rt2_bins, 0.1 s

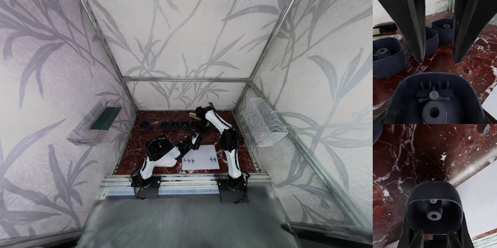R 363 -84 130, -10 10 -99, -64 -77 -2, 23. L 335 -59 69, 75 -58 -32, -61 -79 -1, 84. Camera -140 32 867, 63 0 -78, 3 -100 2

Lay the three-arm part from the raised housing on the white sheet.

0 127 128 128 128 128 128 194 128 129 129 128 128 128 44
